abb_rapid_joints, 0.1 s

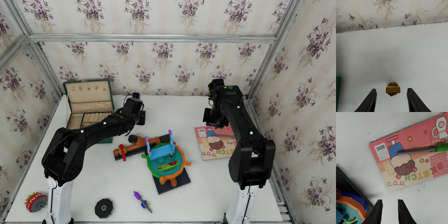R joints 5 113 109 -78 3 19, 402 -273 165, 16 -3 -99, -24 -97 -1, 22. L joints -29 122 89 -10 -17 -14, 523 74 99, 76 -8 -65, -12 -99 -1, 44. Camera -113 -62 867, 65 -1 -76, 0 -100 2
T_ROB_R: MoveAbsJ [4.7,113.0,108.8,-77.8,3.5,19.4], vmax, fine, tool0;
T_ROB_R: g_MoveTo 21.6;
T_ROB_L: MoveAbsJ [-28.7,121.9,89.0,-9.7,-16.7,-14.2], vmax, fine, tool0;
T_ROB_L: g_MoveTo 43.9;

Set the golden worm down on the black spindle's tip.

T_ROB_R: g_MoveTo 22.4;
T_ROB_L: MoveAbsJ [-28.6,124.5,90.7,-8.6,-16.9,-14.9], vmax, fine, tool0;
T_ROB_L: g_MoveTo 44.2;
